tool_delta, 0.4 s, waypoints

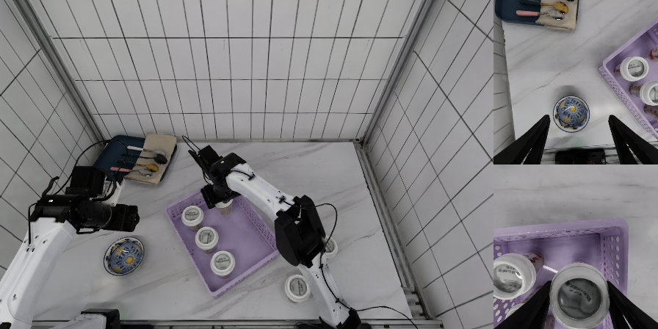R -87 786 507, -12 96 27, 88 -2 47, 72. L -356 697 381, 4 91 41, 100 0 -9, 85. Camera 889, 0 77 64, 100 0 0

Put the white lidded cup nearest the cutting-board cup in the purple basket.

R502497529503513501495 L500499500500500500501
